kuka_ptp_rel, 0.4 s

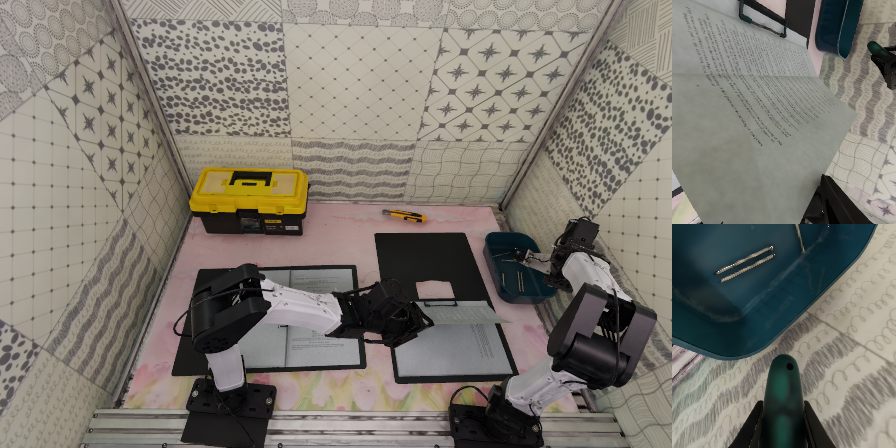R joints -25 91 65 -29 16 -91, 347 -518 150, 38 -49 -79, 75 -34 57, 26. L joints -67 95 53 7 6 -87, 163 -127 137, 21 -79 -57, 18 -54 82, 52. Camera -208 67 902, 66 4 -75, 8 -100 3

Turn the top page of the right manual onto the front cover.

R: GRIP(0.0)
L: PTP_REL {A1 5.95, A2 2.28, A3 11.32, A4 -11.32, A5 0.70, A6 2.57}
L: GRIP(51.8)
